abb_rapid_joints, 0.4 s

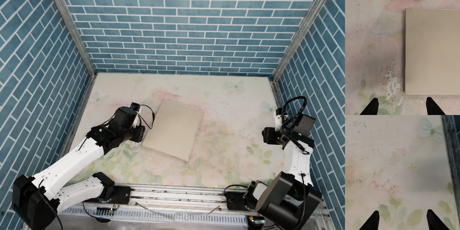R joints -31 62 40 -33 -19 -25, 268 -400 137, 63 0 -78, 0 -100 0, 59. L joints -31 55 42 -37 -11 -12, 249 189 166, 64 -16 -75, -26 -96 -1, 59. Camera -181 3 906, 56 4 -82, 5 -100 -1
T_ROB_R: MoveAbsJ [-31.1,62.3,40.0,-32.9,-19.4,-25.2], vmax, fine, tool0;
T_ROB_R: g_MoveTo 58.8;
T_ROB_L: MoveAbsJ [-31.1,54.6,41.6,-37.0,-10.9,-11.8], vmax, fine, tool0;
T_ROB_L: g_MoveTo 59.4;

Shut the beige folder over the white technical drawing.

Stop;
